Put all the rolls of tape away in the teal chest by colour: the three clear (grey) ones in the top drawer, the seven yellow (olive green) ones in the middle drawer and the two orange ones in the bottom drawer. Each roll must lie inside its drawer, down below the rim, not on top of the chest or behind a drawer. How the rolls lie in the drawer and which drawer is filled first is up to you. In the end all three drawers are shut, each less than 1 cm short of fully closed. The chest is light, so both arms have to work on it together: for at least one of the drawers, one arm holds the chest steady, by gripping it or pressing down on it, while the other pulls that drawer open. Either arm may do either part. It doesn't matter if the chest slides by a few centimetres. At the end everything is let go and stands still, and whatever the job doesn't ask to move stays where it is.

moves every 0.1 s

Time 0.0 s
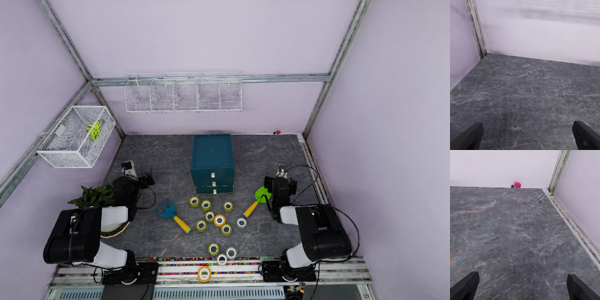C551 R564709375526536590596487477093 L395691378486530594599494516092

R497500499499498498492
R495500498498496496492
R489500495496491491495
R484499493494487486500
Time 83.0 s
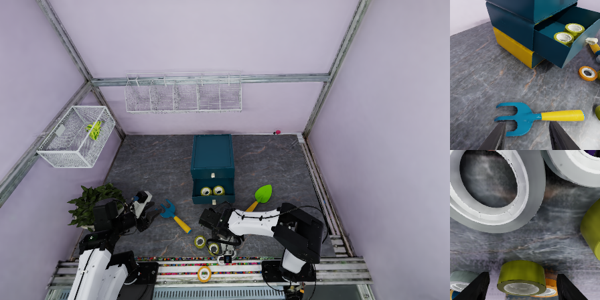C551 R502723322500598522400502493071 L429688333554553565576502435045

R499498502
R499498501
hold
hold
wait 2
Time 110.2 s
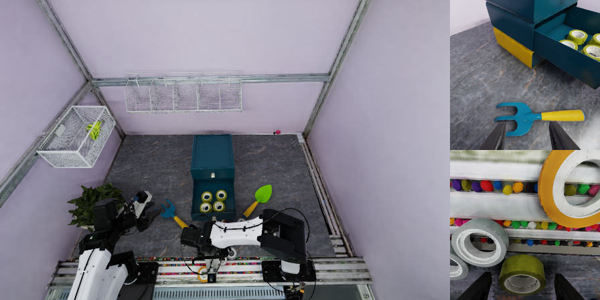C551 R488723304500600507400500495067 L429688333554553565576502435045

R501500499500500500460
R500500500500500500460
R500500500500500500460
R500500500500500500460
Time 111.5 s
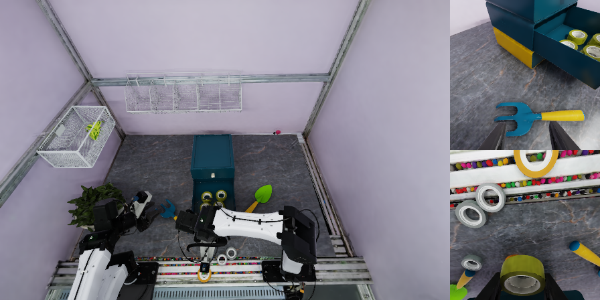C551 R488700310498600509401497511044 L429688333554553565576502435045

R522436532501522499490
R525440537500520501490
R524455540500517501490
R521467539499514501490
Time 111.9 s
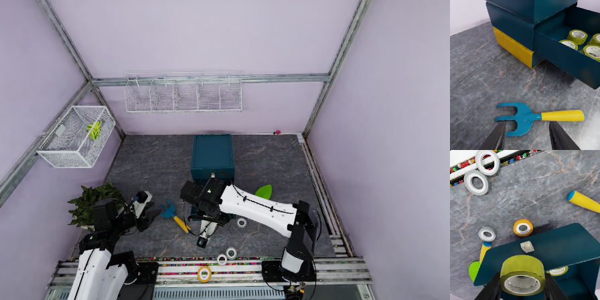C551 R493684324498599511406494532044 L429688333554553565576502435045

R515477536499511501490
R511485537498509501490
R507491539498508501490
R505493540497507502490
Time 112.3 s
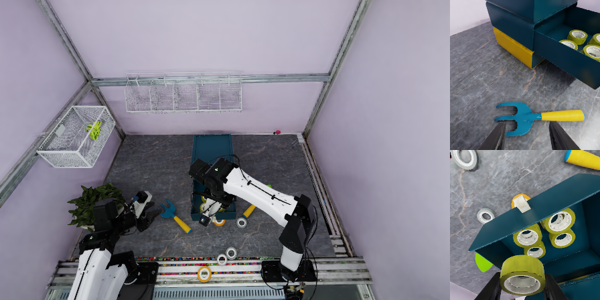C551 R498680338499599512411494545044 L429688333554553565576502435045

R501493526498503502490
R500497526497503502490
R500502528496505501490
R498503527496505502490
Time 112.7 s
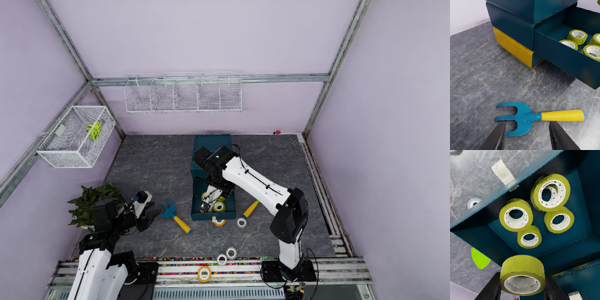C551 R499681348499600510414494550044 L429688333554553565576502435045

R500513521497504501490
R499519510
R496515504
R495518503500499503490
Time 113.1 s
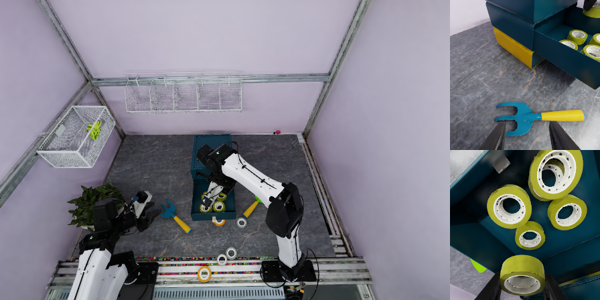C551 R500687351502600507416498553044 L429688333554553565576502435045

R493516505501499504490
R494516505501499504490
R493510505501499504490
R493507506501499504490
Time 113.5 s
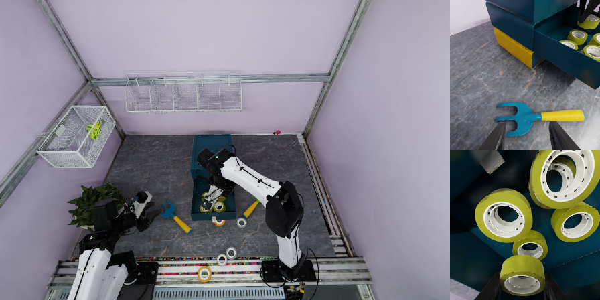C551 R500692352501600507415498553044 L429688333554553565576502435045

R494506505501500504490
R495507504501500503490
R496508503
R496507504
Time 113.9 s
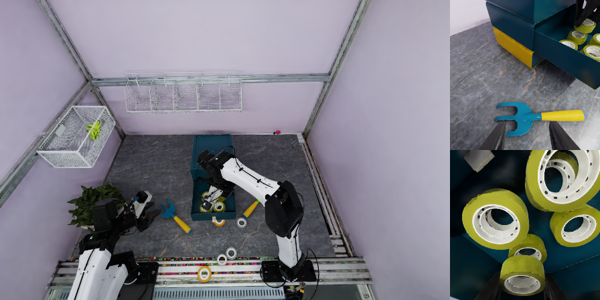C551 R499695352501600507415497553044 L429688333554553565576502435045

R496507504
R497504503
R497502503
R497500502
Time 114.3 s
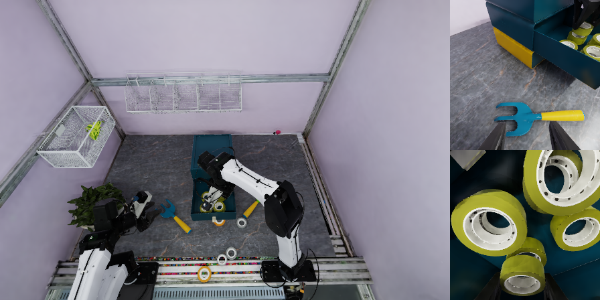C551 R499697353500600508415496553044 L429688333554553565576502435045

R497499502
R498499501
R498499501
R498499501
hold
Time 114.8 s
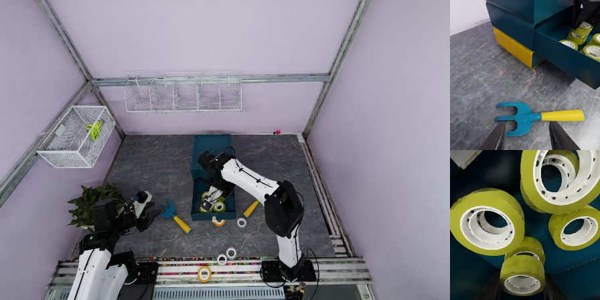C551 R499697353499600508415495553044 L429688333554553565576502435045

hold
hold
hold
hold
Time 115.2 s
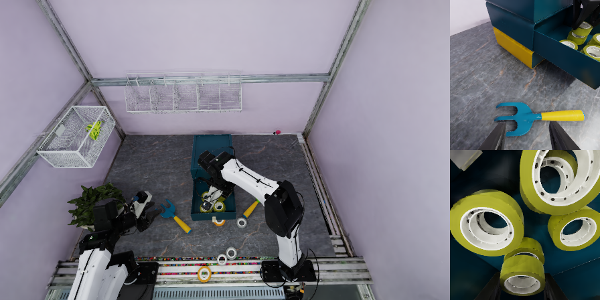C551 R499697353499600508415495553044 L429688333554553565576502435045

R499499501500500501514 L507499497500497500500
R499499501500500501509 L514499494501494500500
R499493500500500500508 L525499489501488501500
R499487499 L527500488499480500500
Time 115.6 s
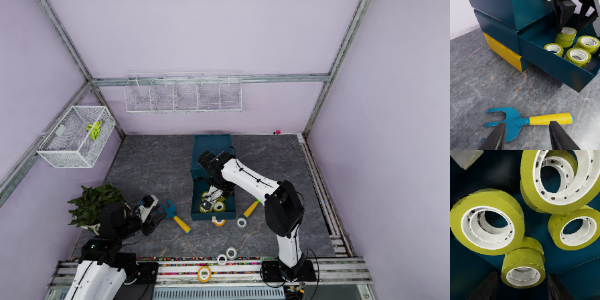C551 R499697353498600507415495553053 L436686329556552565574505433045

R499484498 L520501494497474499500
R501478495500500500460 L510502501498465499500
R503474492499501500460 L505500507501458499500
R504470491500502500466 L508495506504458498500
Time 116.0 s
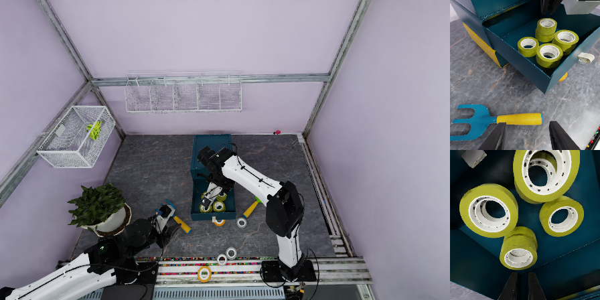C551 R498691354497600509415493553014 L450690320551558563576503436045

R505463493501506503486 L513486506509458496500
R506459494502510505500 L517476507513458491500
R507457494503512507500 L517475507514461489500
R506456499504514509500 L520479504514466488500
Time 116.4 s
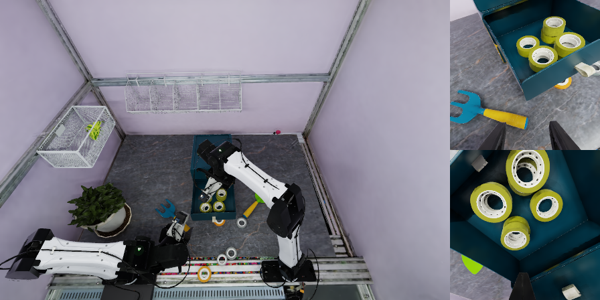C551 R498681354493599512419487557000 L462691316525559577592510462045

R506457504504515509500 L522484502514471490500
R505458510504516509500 L526486499513474491500
R504470506502512506500 L515487501511481493500
R503479510501512505500 L515489502511484494500
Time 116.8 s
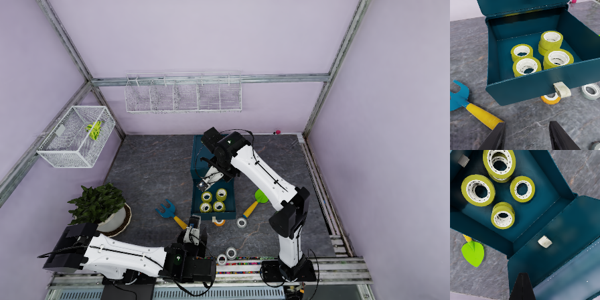C551 R499668357485597519428476565000 L472691313511553584599505484045

R502487515499513504500 L517491503512485496500
R501487524500515506500 L530494501512485499500
R501491519500512505500 L520495501511489501500
R502492522501513506500 L511494505511491501500
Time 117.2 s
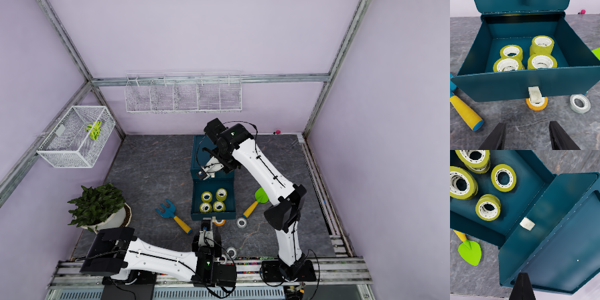C551 R499664364482596523437471572000 L483693313502550587600501497045

R501492528502514508500 L506493509511492502500
R498492529502514508500 L509494510510493503500
R499495535503516509500 L504495508509496505500
R498498536503516510500 L495492507508498506500
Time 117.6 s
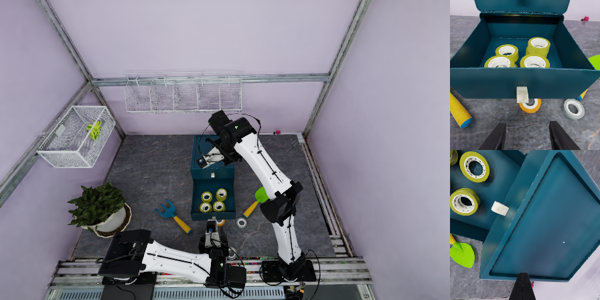C551 R500662373479593528450465579000 L487694313497547588600497505045

R497499533503514509500 L491490507508499506500
R496501533504513509500 L493490507507500506500
R494502530504511509500 L494491506507500506500
R493503526504510508500 L494491506507501506500
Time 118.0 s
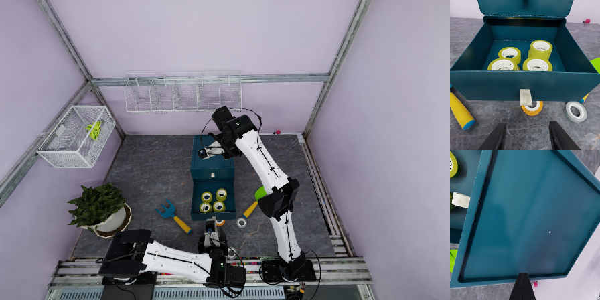C551 R501664381476591533461460583000 L486693313496545589600498505045

R493503524503509507500 L495492505506501506500
R493504522503508506500 L496495504504501505500
R494502517503506505500 L497498502503500504500
R495500514503505505500
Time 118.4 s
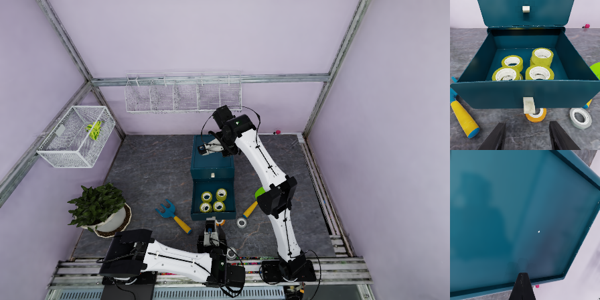C551 R500666385475590535466458584000 L485691314495541591600501505045

R495500513503505505500
R496502513502505505500
R496504514501505504500
R496504514501505504500
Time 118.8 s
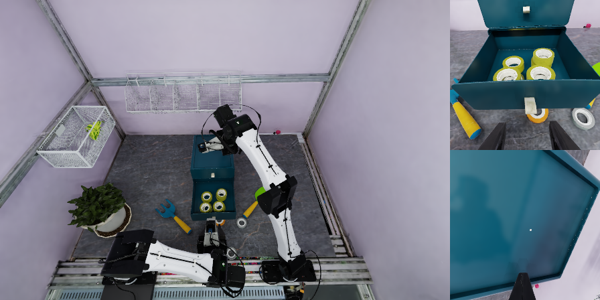C551 R500666388474589537470456584000 L485691314494540591600503505045

R496504512501505504500
R496501508501504503500
R496498506502503503500
R496498505502502503500
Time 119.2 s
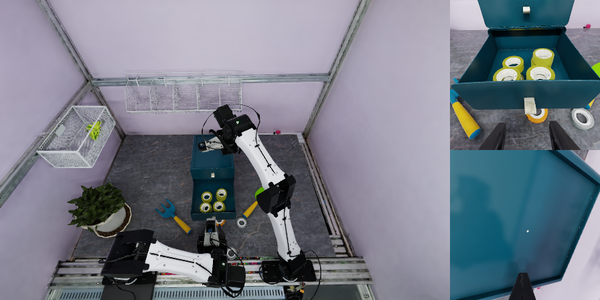C551 R500667389474589537471456585000 L485691314494540591600503505045

R496498505502502503500
R496499505502502503500
R497498504501502502500
R498497502
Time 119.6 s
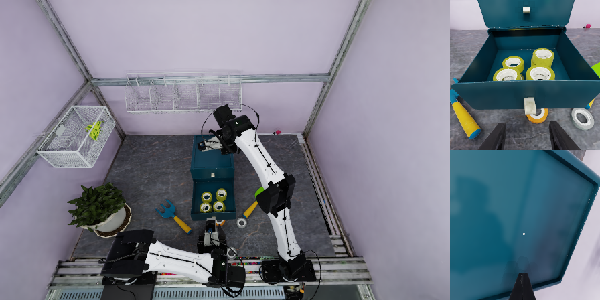C551 R499668390473589538473455585000 L485691314494540591600503505045

R499496501
hold
hold
hold
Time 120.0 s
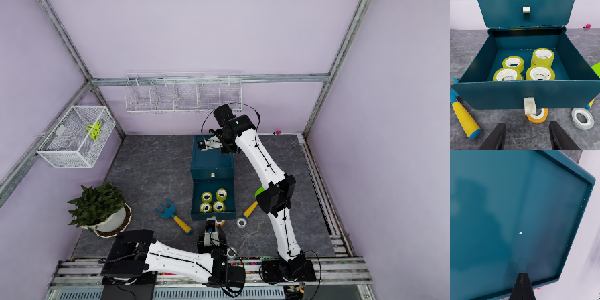C551 R499667390473588539474454585000 L485691314494540591600503505045

hold
R500502500
R500504499
R500504499
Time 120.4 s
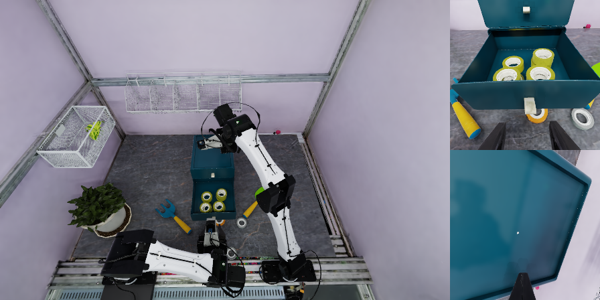C551 R499666391472587540475453585000 L485691314494540591600503505045

R501503499
R501503499
R501508499 L500503507
R500512499 L501507514
R500511499 L500509524
